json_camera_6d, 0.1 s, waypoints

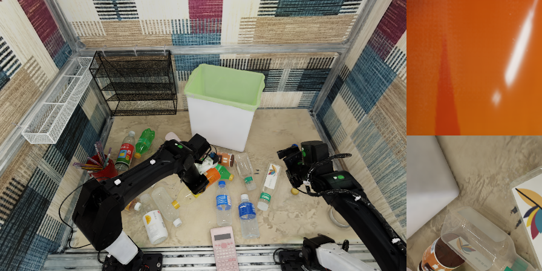R 298 100 779, -14 -9 99, 45 88 15, 87. L -21 184 793, 23 57 79, 63 53 -57, 53. Camera 868, -2 -63 -78
{"right": {"position": [0.298, 0.100, 0.779], "rotation": [0.881, -0.465, 0.085, 0.451, 0.880, 0.148], "gripper": 0.087}, "left": {"position": [-0.021, 0.184, 0.793], "rotation": [0.744, -0.624, 0.238, 0.627, 0.529, -0.572], "gripper": 0.053}}

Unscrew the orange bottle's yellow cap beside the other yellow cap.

{"right": {"position": [0.298, 0.099, 0.779], "rotation": [0.880, -0.467, 0.086, 0.452, 0.879, 0.151], "gripper": 0.088}, "left": {"position": [-0.023, 0.166, 0.780], "rotation": [0.462, -0.813, 0.353, 0.837, 0.269, -0.477], "gripper": 0.046}}
